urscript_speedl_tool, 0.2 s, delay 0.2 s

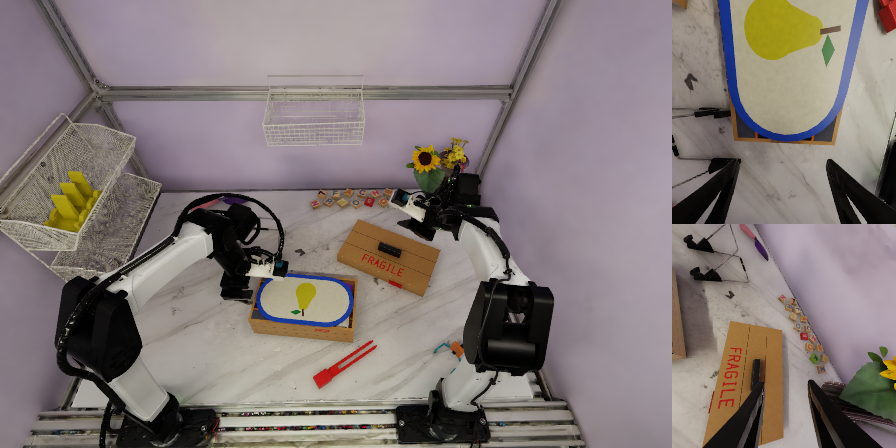R 184 664 570, -53 62 58, 39 -43 81, 43. L -205 744 411, 17 99 1, -7 3 -100, 85. Camera 881, 0 77 63, 100 0 0

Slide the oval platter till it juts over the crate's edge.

speedl(in_tool([0.005, 0.012, 0.002, -0.02, -0.01, -0.01]), a=5) # right
rq_move(134) # right
speedl(in_tool([-0.006, 0.003, 0.009, -0.01, -0.01, -0.02]), a=5) # left
rq_move(18) # left
